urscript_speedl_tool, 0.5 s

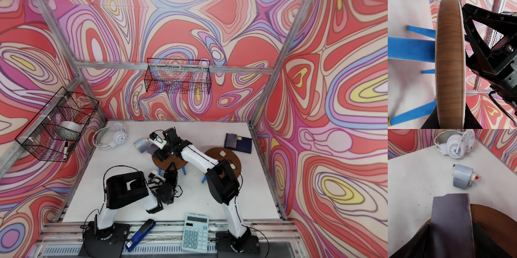R -175 765 515, -67 66 33, 45 0 89, 68. L -86 790 437, 4 0 100, 0 -100 0, 20. Camera 915, 3 74 67, 100 -4 0

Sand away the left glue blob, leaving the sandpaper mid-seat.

speedl(in_tool([-0.009, 0.002, 0.006, -0.01, 0.00, 0.00]), a=5) # right
rq_move(99) # right
speedl(in_tool([0.000, 0.000, 0.000, 0.00, 0.00, 0.00]), a=5) # left
rq_move(255) # left
